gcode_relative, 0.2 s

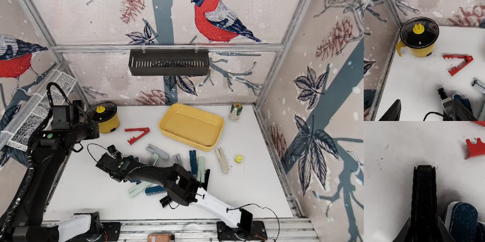R 296 249 25, 59 27 -76, 50 -86 7, 26. L 332 331 281, 70 15 -69, 15 -99 -7, 61. Camera -128 -54 869, 65 -1 -76, -1 -100 0

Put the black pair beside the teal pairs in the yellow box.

T1 G91 G1 X14.8 Y-22.7 Z10.5 A0.0 B0.1 C-3.2 S7.8
T2 G91 G1 X0.0 Y0.0 Z0.0 A0.0 B0.0 C0.0 S60.1
